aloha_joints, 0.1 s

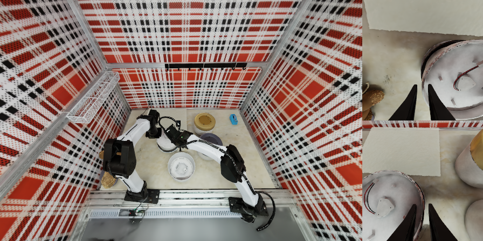R joints 58 132 113 -41 30 41, 369 121 109, 65 9 -75, 13 -99 -1, 24. L joints -4 99 75 -58 -1 -11, 349 284 105, 16 1 -99, 12 -99 0, 23. Camera -49 62 796, 64 6 -77, 8 -100 -1
[-0.071, 1.725, 1.317, -1.004, -0.023, -0.185, 0.24, 1.017, 2.302, 1.972, -0.715, 0.522, 0.723, 0.25]

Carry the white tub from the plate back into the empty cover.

[-0.073, 1.726, 1.317, -1.006, -0.021, -0.196, 0.26, 1.017, 2.311, 1.976, -0.727, 0.525, 0.723, 0.26]
